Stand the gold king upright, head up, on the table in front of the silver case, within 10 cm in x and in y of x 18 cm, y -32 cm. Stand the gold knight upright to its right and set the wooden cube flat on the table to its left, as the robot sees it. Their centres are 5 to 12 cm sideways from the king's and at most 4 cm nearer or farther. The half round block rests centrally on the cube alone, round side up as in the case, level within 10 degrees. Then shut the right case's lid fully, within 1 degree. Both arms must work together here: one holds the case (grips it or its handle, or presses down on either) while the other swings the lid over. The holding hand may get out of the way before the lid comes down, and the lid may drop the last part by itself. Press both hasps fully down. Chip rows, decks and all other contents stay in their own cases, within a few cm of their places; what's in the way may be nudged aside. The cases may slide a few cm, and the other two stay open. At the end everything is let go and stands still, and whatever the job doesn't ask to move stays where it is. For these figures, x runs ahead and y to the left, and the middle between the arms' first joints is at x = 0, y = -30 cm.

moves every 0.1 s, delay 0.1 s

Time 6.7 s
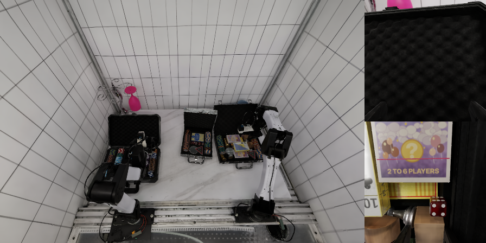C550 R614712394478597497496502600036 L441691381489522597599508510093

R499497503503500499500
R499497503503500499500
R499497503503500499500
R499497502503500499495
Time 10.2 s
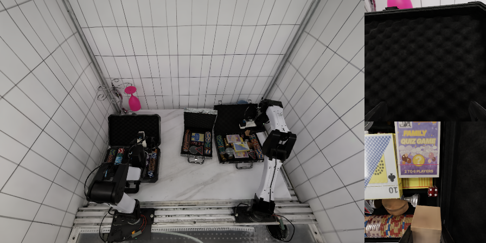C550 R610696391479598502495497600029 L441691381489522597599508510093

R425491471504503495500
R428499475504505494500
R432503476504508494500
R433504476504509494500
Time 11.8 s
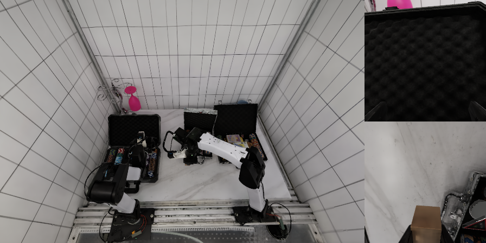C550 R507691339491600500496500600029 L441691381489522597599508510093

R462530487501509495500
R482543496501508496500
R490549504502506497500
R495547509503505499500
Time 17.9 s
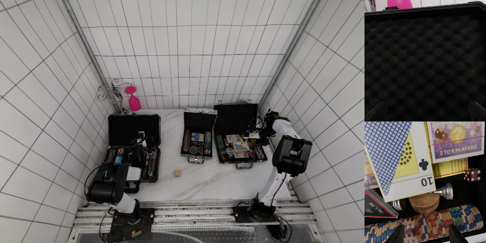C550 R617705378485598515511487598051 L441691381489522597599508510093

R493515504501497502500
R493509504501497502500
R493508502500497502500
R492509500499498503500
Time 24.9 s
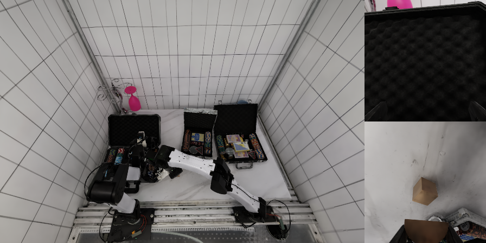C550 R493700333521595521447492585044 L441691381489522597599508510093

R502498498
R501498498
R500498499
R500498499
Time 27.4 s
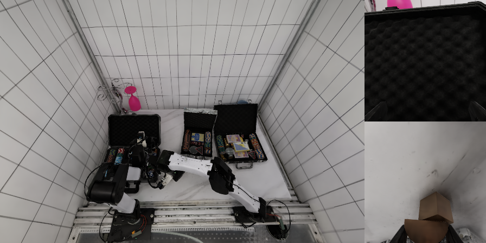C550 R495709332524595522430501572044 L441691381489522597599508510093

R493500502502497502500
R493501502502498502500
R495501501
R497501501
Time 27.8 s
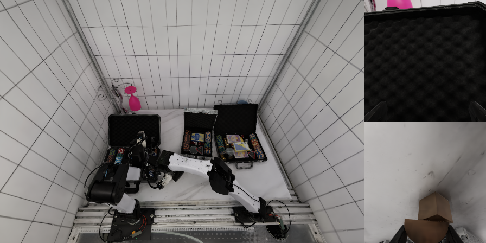C550 R494709333523595524429500570044 L441691381489522597599508510093

R498501500
hold
hold
hold
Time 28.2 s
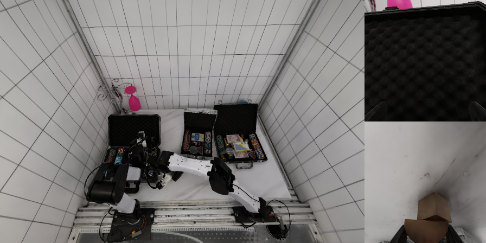C550 R493709333521595525429498570044 L441691381489522597599508510093

R500497500
R500494500
R498493501
R496494502
R498498501
R502506500498500496500
R506514498497500494500
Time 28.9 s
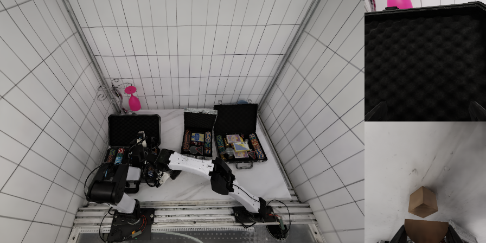C550 R490705334516595526429493570044 L441691381489522597599508510093

R507517498497500494500
R507516498497500494500
R506514498498500495500
R507514498498500495500
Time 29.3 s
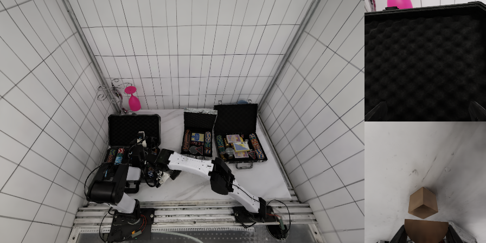C550 R490706334517595526428494570044 L441691381489522597599508510093

R507514498498500495500
R506514498498501495500
R505512499498501496500
R504509499498501496500
R503504499
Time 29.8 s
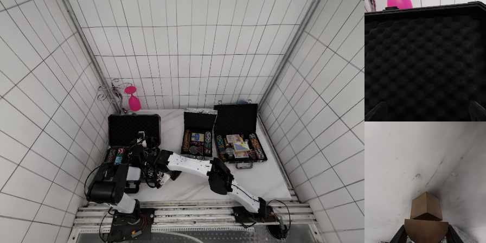C550 R491709334520595525428497569044 L441691381489522597599508510093

hold
hold
hold
hold
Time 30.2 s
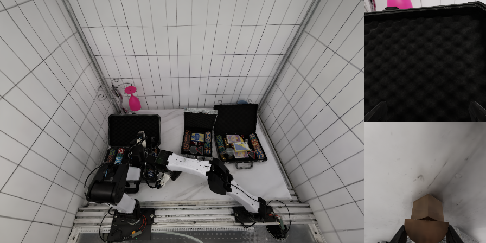C550 R491709333521595525428498569044 L441691381489522597599508510093

R501499501500500500516
R500500501500500500516
R500499500500500501511
hold
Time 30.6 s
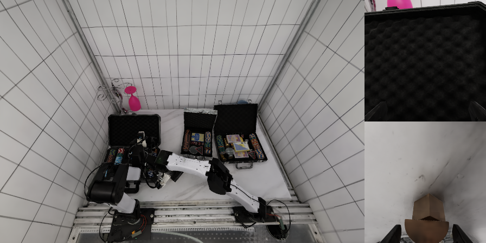C550 R492709333522594524428499570058 L441691381489522597599508510093

hold
hold
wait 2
R498497501
R497496501
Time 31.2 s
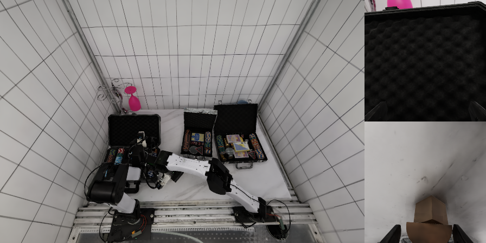C550 R492710333523594524428500570059 L441691381489522597599508510093

R498496501
R498496500
R499496501
R499496500
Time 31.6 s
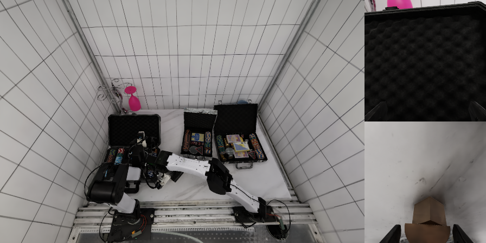C550 R492710333522594524428499570059 L441691381489522597599508510093

R500496500
R500496500
R500496500
R500498500
hold
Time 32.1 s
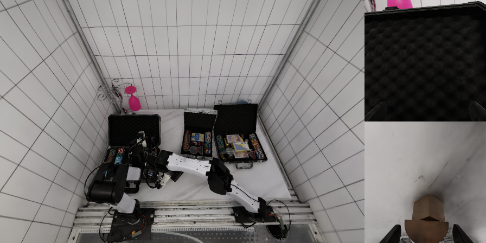C550 R492709333521595524428498570059 L441691381489522597599508510093

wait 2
R500493500
R500485500500501500500
R500481500498507503500
R500481499497513507500
R502483498494521510500
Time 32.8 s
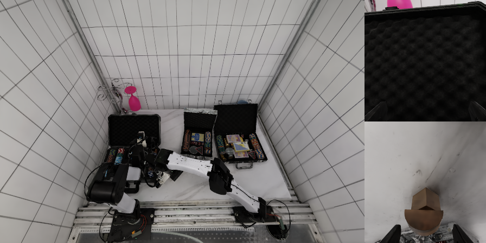C550 R491706333520595524429497570059 L441691381489522597599508510093

R503482499493528514500
R502479499492533517500
R501479498491535519500
R496481497491536520500
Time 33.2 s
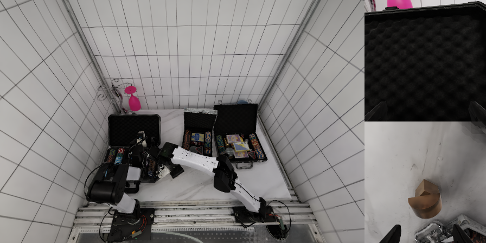C550 R492699333511598514450493586059 L441691381489522597599508510093

R493484497491536521500
R494485499492537520500
R497485501492538520500
R517488509494540516495
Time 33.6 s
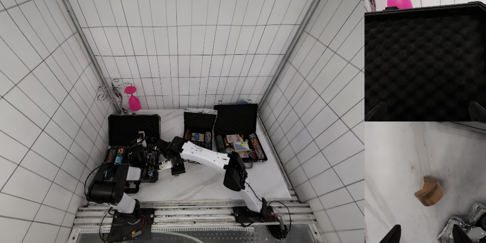C550 R495694332498600505483495598059 L441691381489522597599508510093

R537491515495543512495
R557494521497545507494
R566496524498546504494
R569498525499545502494
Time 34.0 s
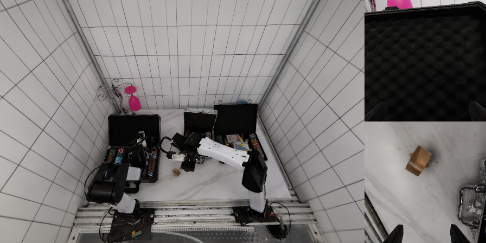C550 R512691335492600501526501597053 L441691381489522597599508510093

R571499525499544500494
R572501526498543499494
R574501525498543498494
R577502524498543497494
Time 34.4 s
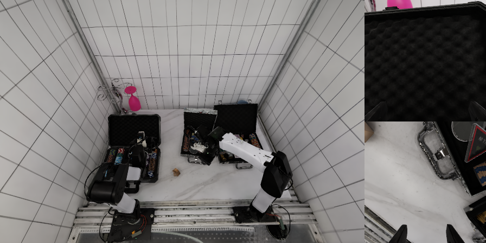C550 R534689341493600502562502579045 L441691381489522597599508510093

R579502522498542496494
R574503529497539495494
R568504535497537495494
R546507554497530495494
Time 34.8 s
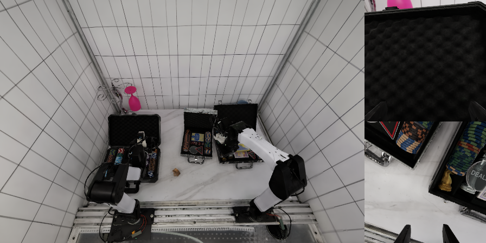C550 R562689350496600502592503538036 L441691381489522597599508510093

R526509572497524496494
R508513582498518497494
R500515580498514497494
R501522558497510497494
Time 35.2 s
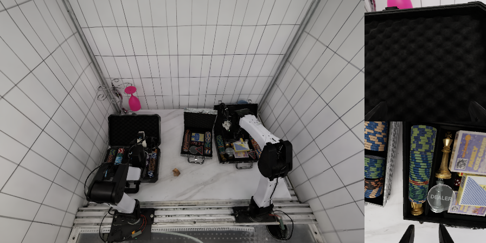C550 R571690369499600501599501516028 L441691381489522597599508510093

R505530540497508497494
R509535516496506497494
R510535508496504497494
R507526507498503498494
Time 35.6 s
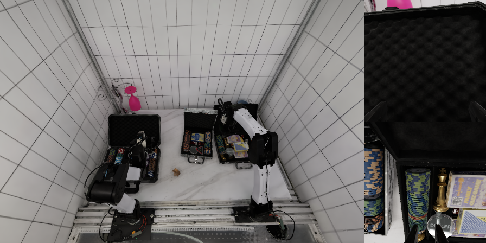C550 R570696384499600500600501508020 L441691381489522597599508510093

R506521507499502498494
R505517507499502498494
R504517505499502498495
R504516505499502498495
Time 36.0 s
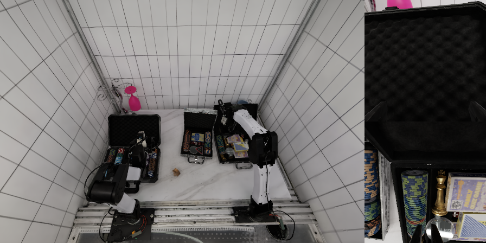C550 R570698384499600499600501507010 L441691381489522597599508510093

R504516504498501498495
R504513504499501498495
R503509503
R502503502
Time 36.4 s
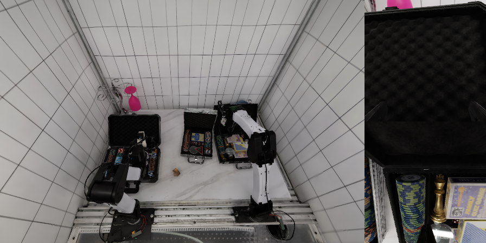C550 R571702385501600498600499506000 L441691381489522597599508510093

hold
hold
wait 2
R504508499
R509516500
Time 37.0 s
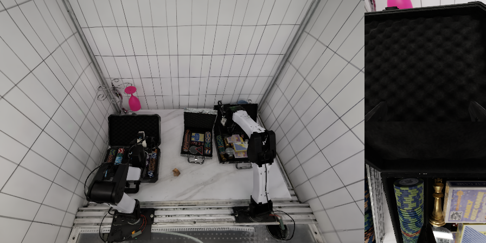C550 R571702386501600499600499506000 L441691381489522597599508510093

R511520501
R511518504501500501500
R507515506
R505514505
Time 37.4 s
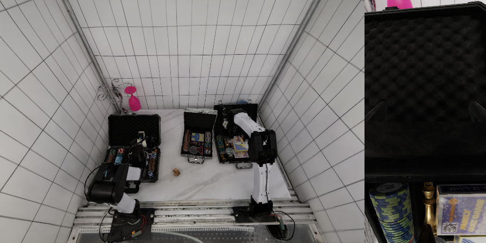C550 R575708385502600497600498503000 L441691381489522597599508510093

R501510504
R499506503
R498503503501498501531
R498501502500498501531
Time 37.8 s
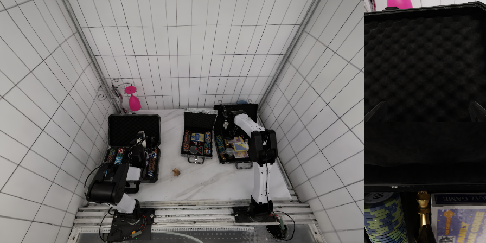C550 R577711385502600498600499503000 L441691381489522597599508510093

R499501501500498500521
hold
hold
hold
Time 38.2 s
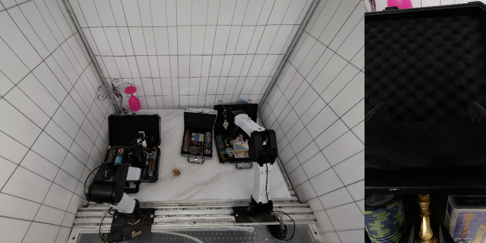C550 R576711386501600499600499504030 L441691381489522597599508510093

R499505500500499500495
R499509501500500500495
R499513500500500500494
R499515500
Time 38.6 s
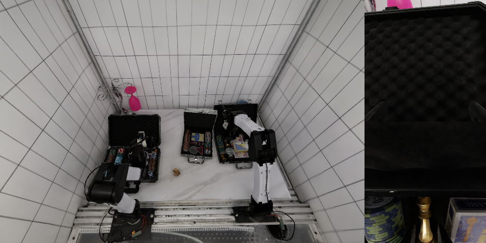C550 R576712386501600498600499505026 L441691381489522597599508510093

R499511500
R499506501
R499502500
hold
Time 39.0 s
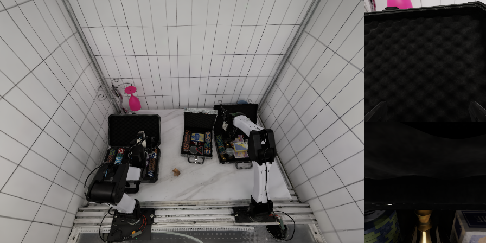C550 R576716386501600498600499505023 L441691381489522597599508510093

R499501499500500500495
R499501499500500500495
R499500499500500500491
R500500499500500500491
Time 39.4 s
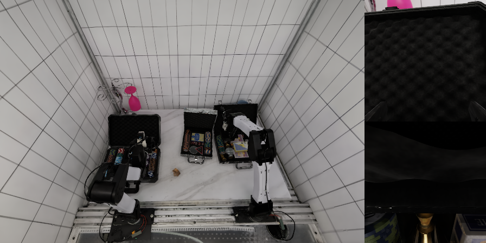C550 R576716386501600498600499505019 L441691381489522597599508510093

R500500499500500500495
R500500499500500500495
R500500498500500500495
R501500498500500500506
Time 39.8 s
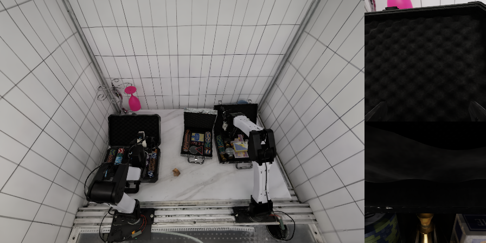C550 R576716386501600498600499505018 L441691381489522597599508510093

hold
hold
hold
hold
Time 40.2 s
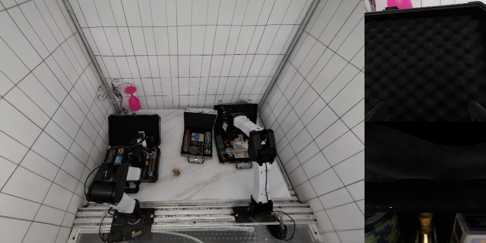C550 R576716386501600499600499505018 L441691381489522597599508510093

R500492499
R500484500
R500472500
R500459501
R498442505
R498431504503500500500
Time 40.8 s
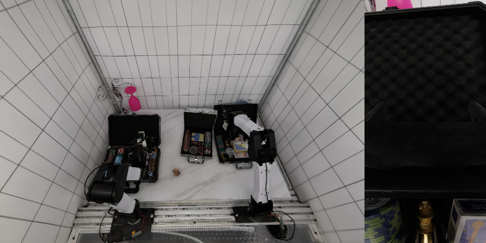C550 R576711386501600497600499505018 L441691381489522597599508510093

R490434490509500500500
R483441476514500500500
R469457456523501501500
R456468454534501502500
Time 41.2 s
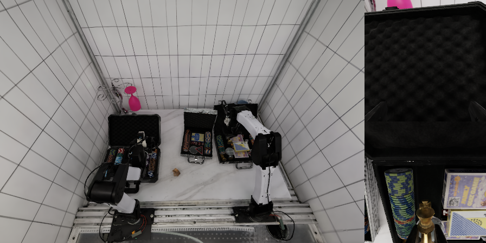C550 R574697380502600502600498506018 L441691381489522597599508510093

R449478458542502503500
R446478471548504504500
R443476485552506507500
R442474489553508508500
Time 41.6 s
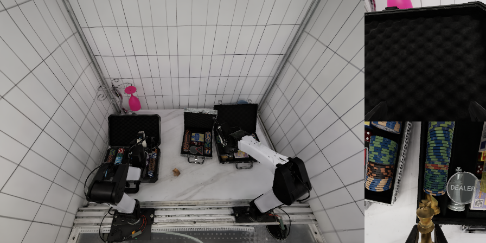C550 R560697355503596529599493512018 L441691381489522597599508510093

R440472492553510510500
R439470493553511512500
R437468496553512514500
R437467496553512516500
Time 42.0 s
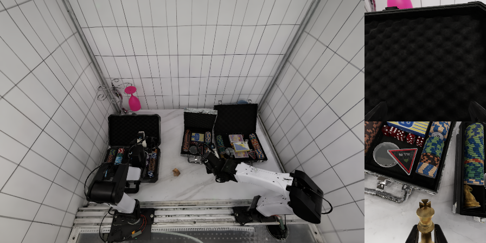C550 R544699343500579562598488515018 L441691381489522597599508510093

R436469496551512516500
R438470493550511517500
R446476495545511518500
R452482495539510519500
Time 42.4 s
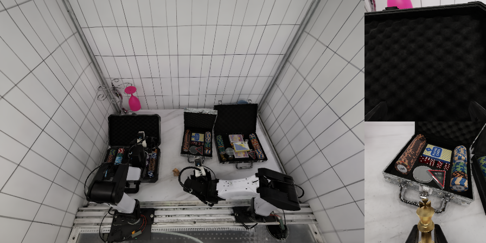C550 R522701336497542591598484511018 L441691381489522597599508510093

R467492500528509518500
R478501501520507518500
R486502503513506517500
R491503502509505515500
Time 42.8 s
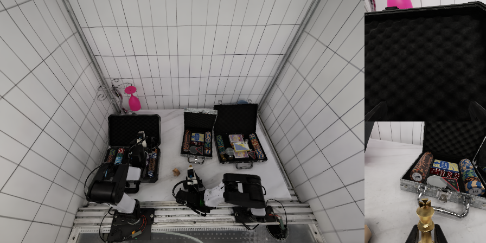C550 R514708335498519598599487505018 L441691381489522597599508510093

R492501501506504512500
R493504500504502510500
R492504500502501507500
R492503500501500505500
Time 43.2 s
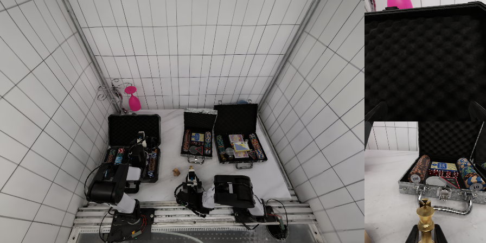C550 R514709336501512599600496499018 L441691381489522597599508510093

R491503500
R491503500
R491503500
R491503500
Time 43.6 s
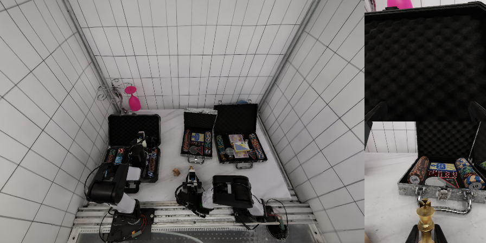C550 R514709336502511599600497499018 L441691381489522597599508510093

R491503499
R493503499
R494503499498497500500
R496502499
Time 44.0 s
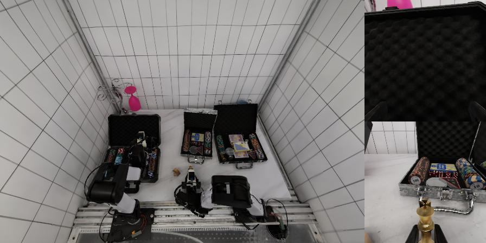C550 R513709336503510599600498498018 L441691381489522597599508510093

R496502499
R496503499
R496502499
R497502499
R497502499
R497502499
R497502499
R497502499
R497502499
R497502499
R497502499499498500524
R497502499499498500524
R502499500501501500515
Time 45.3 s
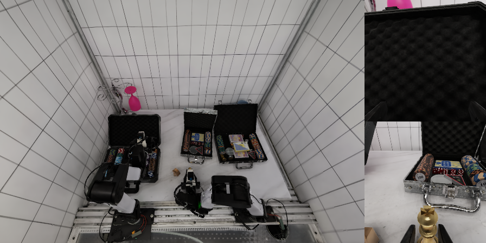C550 R511711335497514599600498503034 L441691381489522597599508510093

R508493502504505501500
R509491503504506501500
R509491503504506501500
R509491503504506501500
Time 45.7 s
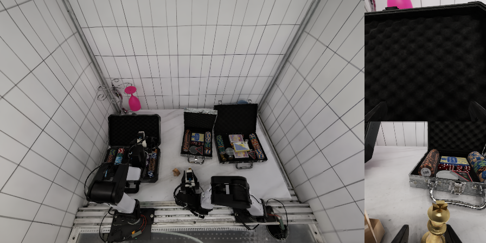C550 R510713335495516599600498506041 L441691381489522597599508510093

R508492502504505501500
R505489492503504501500
R503485481
R501474474
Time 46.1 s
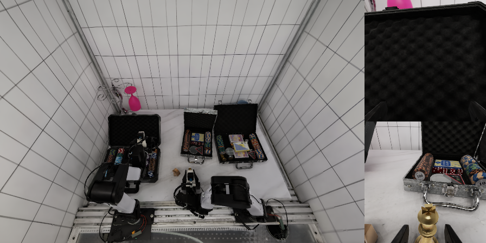C550 R512711334500512599600496501041 L441691381489522597599508510093

R498462471
R506453482498501501500
R516451492495502497500
R531465503487501495495
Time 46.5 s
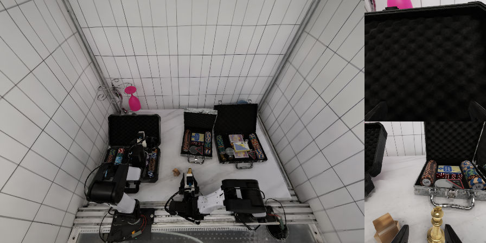C550 R509700327498512599600502501041 L441691381489522597599508510093

R536481510478500495495
R544500516468499494491
R549513520462499493492
R550520518458497492495
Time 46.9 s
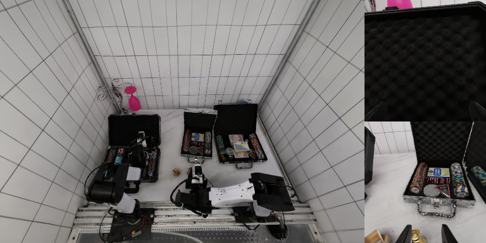C550 R520689331501529596600504498033 L441691381489522597599508510093

R547522514455495493500
R545523510454493493500
R543523507453492494500
R540521504453490496500
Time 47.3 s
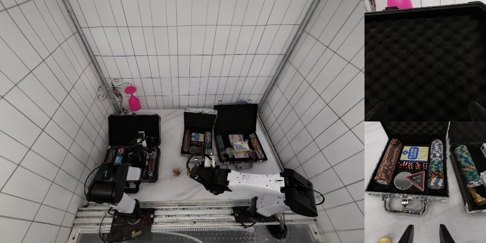C550 R537692341506563578600499493030 L441691381489522597599508510093

R536515504453490499500
R534510503454490502500
R532508502454489503500
R532511500454489503500
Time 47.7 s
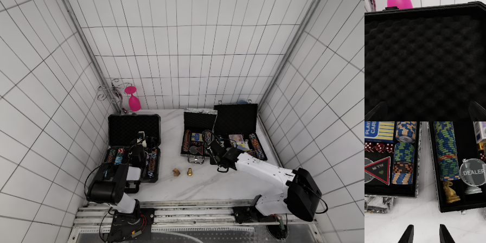C550 R552695348509586550600494492030 L441691381489522597599508510093

R533511497453489503500
R529508494458490504500
R524504492462491505500
R514506488470492505500
